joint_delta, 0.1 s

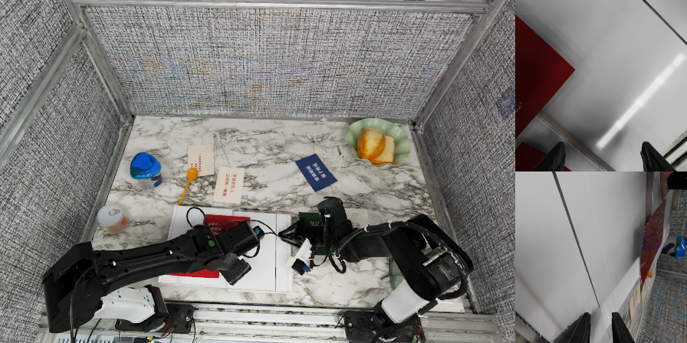R joints 31 95 26 27 -40 -114, 235 -42 41, 16 83 -53, 20 50 84, 18. L joints -59 74 43 -43 -5 -10, 140 97 68, 21 -17 -96, -75 -67 -4, 61. Camera -132 24 933, 56 2 -83, 4 -100 0

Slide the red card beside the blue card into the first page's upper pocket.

R490522495581513496502 L579567595534589738501
